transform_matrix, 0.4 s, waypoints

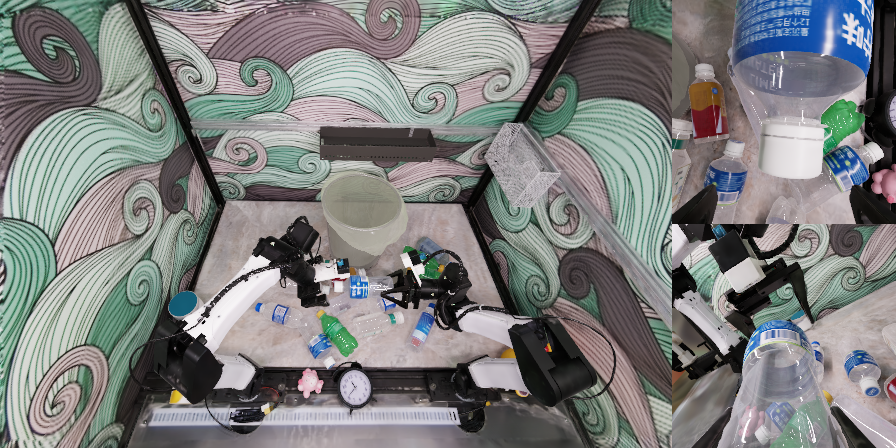R 210 -66 220, 2 100 1, 88 -2 -48, 59. L 209 96 210, 4 -51 -86, -100 -8 0, 86. Camera -142 84 913, 64 -2 -77, 0 -100 2
right matrix: 0.477 0.878 0.023 0.210 -0.016 -0.017 1.000 -0.066 0.879 -0.478 0.006 0.220; gripper: 0.059
left matrix: 0.071 -0.997 0.043 0.209 -0.856 -0.083 -0.510 0.096 0.511 -0.001 -0.859 0.210; gripper: 0.086

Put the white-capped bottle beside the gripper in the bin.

right matrix: 0.509 0.861 -0.003 0.200 0.001 0.002 1.000 -0.079 0.861 -0.509 0.000 0.212; gripper: 0.018
left matrix: -0.277 -0.948 0.156 0.206 -0.419 -0.026 -0.908 0.087 0.865 -0.317 -0.390 0.218; gripper: 0.066
